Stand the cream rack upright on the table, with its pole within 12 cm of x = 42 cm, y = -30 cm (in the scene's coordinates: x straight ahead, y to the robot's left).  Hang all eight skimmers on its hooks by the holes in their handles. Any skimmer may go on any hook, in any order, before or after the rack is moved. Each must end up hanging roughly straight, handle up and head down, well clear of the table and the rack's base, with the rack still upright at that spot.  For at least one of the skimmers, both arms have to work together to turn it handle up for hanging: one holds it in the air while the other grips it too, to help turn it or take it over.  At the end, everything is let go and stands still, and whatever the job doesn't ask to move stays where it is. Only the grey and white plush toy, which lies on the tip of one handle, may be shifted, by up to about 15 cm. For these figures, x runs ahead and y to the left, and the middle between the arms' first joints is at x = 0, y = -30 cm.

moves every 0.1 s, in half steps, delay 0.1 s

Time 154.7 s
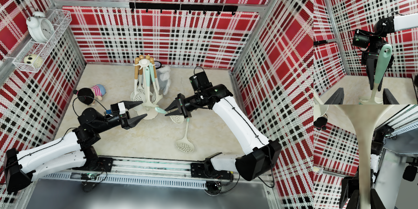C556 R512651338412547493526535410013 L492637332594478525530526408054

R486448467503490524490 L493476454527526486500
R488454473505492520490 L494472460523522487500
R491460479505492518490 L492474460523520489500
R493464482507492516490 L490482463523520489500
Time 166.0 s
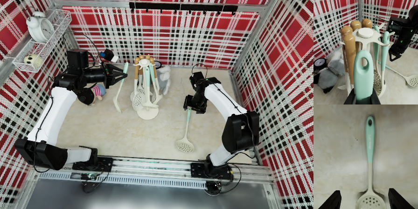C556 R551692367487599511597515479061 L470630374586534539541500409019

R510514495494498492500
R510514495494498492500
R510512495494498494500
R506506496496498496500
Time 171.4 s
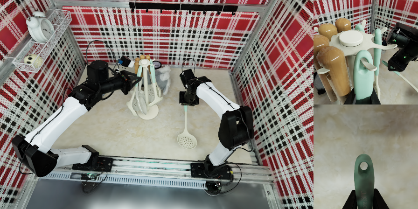C556 R543689379494595530600506500019 L486635374574531560563498422019

R454404497541482507490 L489494511510456493490
R453404491543482507490 L489494511510452493490
R459416491538484506490 L489494511510456493490
R457412483541484507490 L487492511510454493490
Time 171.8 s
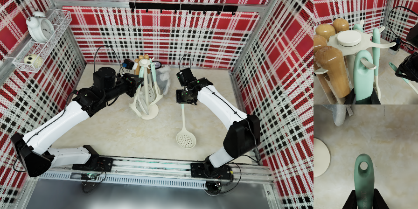C556 R536679377489589544599507512019 L488635373564529571575499434019

R457410479543484509490 L485492513510454493490
R457418479539486510490 L485494513510456493490
R454412475541486511490 L485498517510458493490
R454410473543486511490 L485502517508458494490
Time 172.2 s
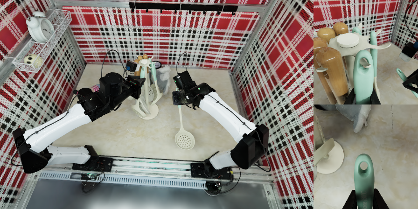C556 R530670373483582555598506521019 L490634372553526581584500446019

R458418471541488511490 L485502515508462496490
R460412464541486515490 L483500515506472496514
R462406464543488517490 L483500513506480498512
R464412466541488517490 L483498511504486498510
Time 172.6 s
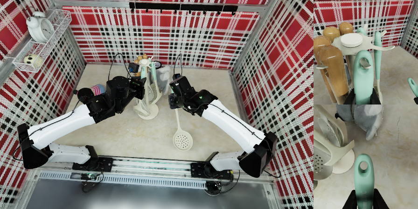C556 R523661365475571566595503532019 L490634373543523587590500456030

R466406462543488517490 L482500497504488498500
R467404460545488517490 L481502481502490500500
R472410464541490517490 L480504475500494500500
R475404459541490517490 L471504460500494500500
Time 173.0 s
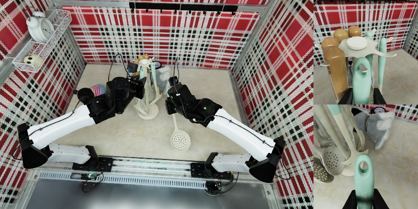C556 R517654358467560573591500541019 L489633371541521589591499458030

R481400457543490519490 L461508450498492502500
R483406457539490518490 L461514450496494506500
R490406461539490520490 L447518449497488508500
R492404466539492522490 L434526446495484510500
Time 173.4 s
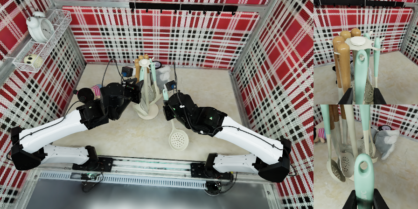C556 R513644350459546579587495549019 L484629362541518589591497459030

R490406467539492522490 L430530442495484510500
R490416495533494522490 L417528449497478512500
R490426525527498522490 L405528458497474512500
R489436545523500521490 L404530464499470514500
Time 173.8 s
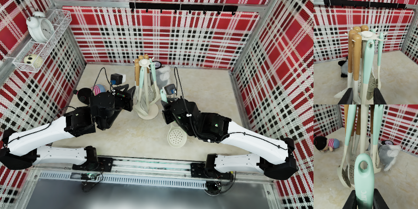C556 R511638348455535582585491551019 L476628353538518591593495463030

R486446533517496519490 L427532481499476516500
R481454511513492517490 L431532486499476516500
R484460497511490517490 L437528488499480516500
R490462495509492517490 L439526484497482514500
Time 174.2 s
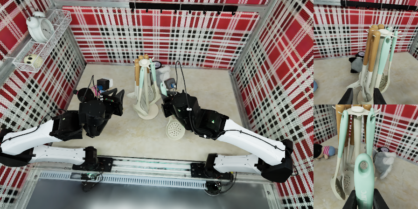C556 R511635353455531584586489550019 L466630349529519594596496471030

R492464495507494518490 L441518486499484512500
R494464492507494518490 L449510491501486510500
R498466494507496516490 L454506495500488508500
R500472494505496512490 L458506495500490506500
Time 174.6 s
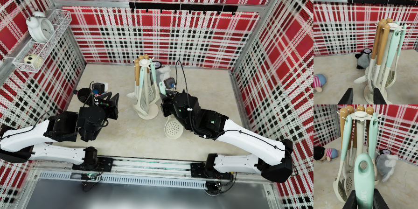C556 R510633353452527584586493551019 L461631347525520595597497475030

R502482496502498508490 L460504495500492506500
R500492496 L462504494502492506500
L462504494502492506500
L464504494502492506500
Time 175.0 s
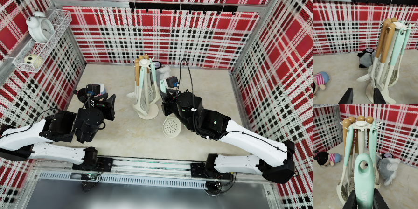C556 R510631353451525584585494552019 L459631345524520595597497476030

L468504498502492506500
L472504500502492506500
L476504501502494508500
L480502501502494508500
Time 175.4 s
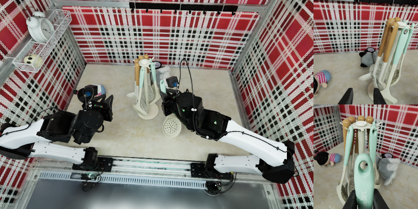C556 R510631353451525584585494552019 L457631345523521595597496477030

L482502503502496508500
L484500503502496508500
L488502503502496506500
L490502501502498506500
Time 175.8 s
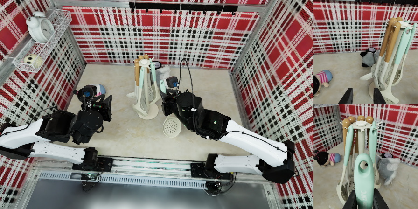C556 R510631353451525583585494552019 L455631345522521595598498478030

L494500500
L496500500
hold
hold
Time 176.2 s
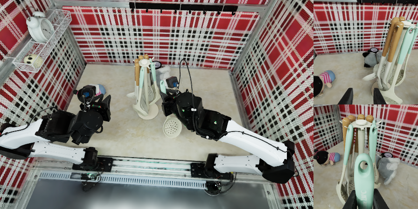C556 R510631353451526583585494552019 L455631345521520596598499479030

hold
hold
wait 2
R483496515500498500490
R468494528500496500490
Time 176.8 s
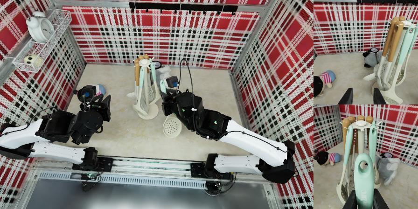C556 R510631353451525583585494552019 L455631345521520596598500479030

R466494526
R470498530502494502490
R478494527502494504490
R480490531504494504490
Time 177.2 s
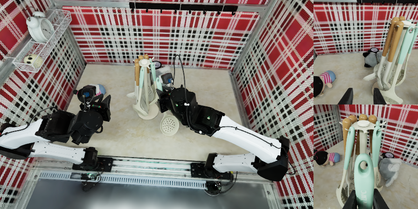C556 R506632358452527583586494551019 L454631345521520596598500479030

R480490527504494504490
R481490519504492502490
R483490515504492502490
R485490515504494504490
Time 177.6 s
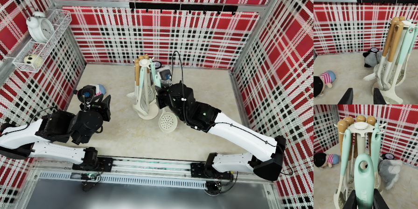C556 R504632362452528583585494552019 L454631345521520596598500479030

R485490517504494504490
R485494519504494502490
R487492517504494502490
R489490511504494502490
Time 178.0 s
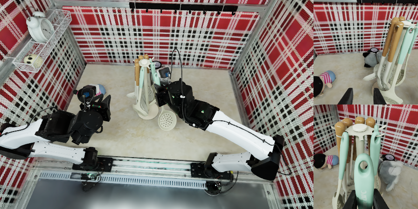C556 R504633364452528583586495551019 L455631345521520596598499479030

R488490505504494502490
R490488503504494502490
R490490503504496502490
R492492502504496502490
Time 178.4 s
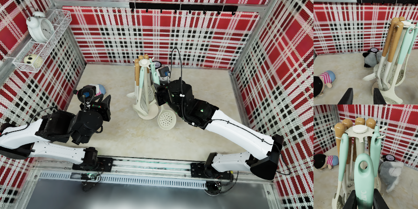C556 R503632365451527583585495552019 L455631345521520596598499479030

R494494502
R496496502
hold
hold
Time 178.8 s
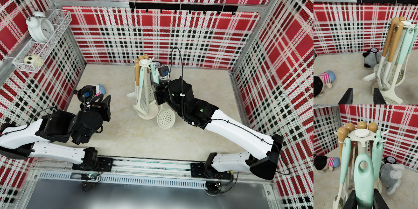C556 R502631365449525582584495553019 L455631345521520596598499479030

hold
hold
hold
R500504500
R500504500
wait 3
R498500506
R499498512500502500490
R497494516
R497488512
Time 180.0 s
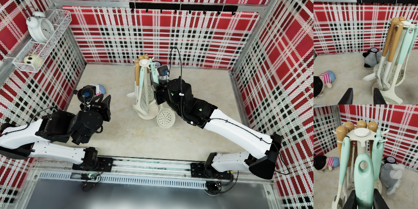C556 R502633367451527583585494553019 L455631345521520596598499479030

R495482510502502504490
R493480510
R493482512
R495486510
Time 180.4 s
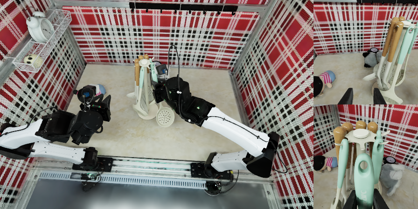C556 R501632369451527583585494552019 L455631345521520596598499479030

R498486506
R500484502
R500484500
R500484500
R500484500
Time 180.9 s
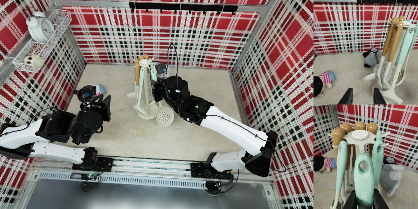C556 R501632369451527583585494552019 L455631345521520596598499479030

R500486500
R500492500
hold
hold
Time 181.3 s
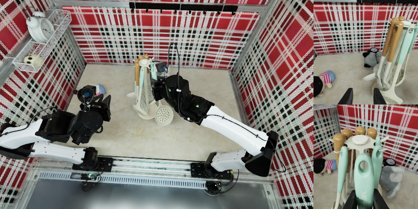C556 R501630369451525583585495552019 L455631345521520596598499479030

hold
R498500504500502498490
R495500510
R491502515
R491506517498502496490
R495506510
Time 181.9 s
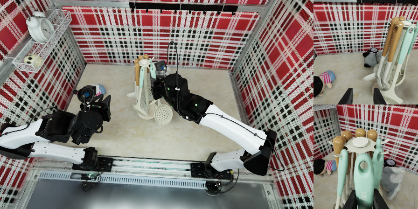C556 R499630371452526584586495551019 L455631345521520596598499479030

R495504508
R495506508498502496490
R493508512
R491510515498502496490
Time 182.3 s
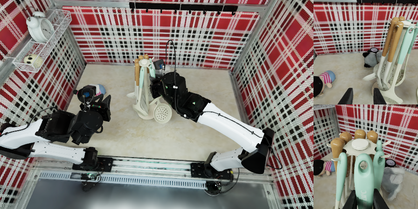C556 R498630373452526584586495551019 L455631345521520596598499479030

R495512510
R498508506
R500504502
hold
